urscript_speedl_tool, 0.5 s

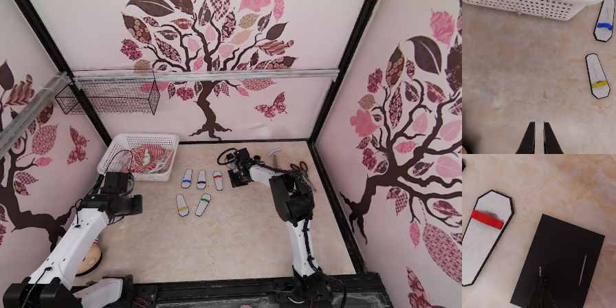R 22 868 602, -28 87 41, 83 0 56, 0. L -366 743 389, -5 89 45, 99 0 13, 12. Camera 894, 0 75 66, 100 0 0

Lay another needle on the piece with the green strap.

speedl(in_tool([0.010, -0.008, -0.020, -0.04, 0.00, 0.07]), a=5) # right
rq_move(255) # right
speedl(in_tool([0.000, 0.000, 0.000, 0.00, 0.00, 0.00]), a=5) # left
rq_move(222) # left
